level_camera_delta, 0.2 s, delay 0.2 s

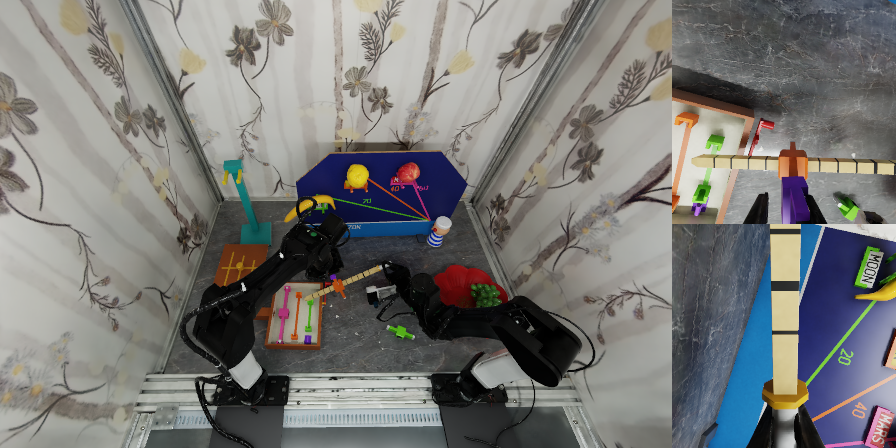R 175 779 453, -43 25 87, -32 -94 12, 13. L -11 745 413, 17 96 22, 93 -23 29, 25. Camera 912, 1 78 63, 100 -1 0

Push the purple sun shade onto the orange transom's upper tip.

R499500500500500499487 L486421483502500499501
